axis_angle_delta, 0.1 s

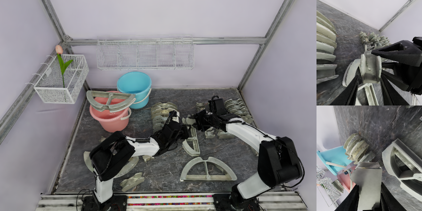R 376 -133 125, 45 56 -69, -66 -31 -68, 40. L 340 -96 119, 67 -63 -39, -31 -72 62, 44. Camera -122 62 864, 64 -1 -77, -1 -100 0

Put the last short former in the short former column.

right position: 0.0 0.0 0.0; gripper: 0.0
left position: 0.4 -0.2 0.5; rotation: -0.93 -0.38 0.00 1.1; gripper: 4.4
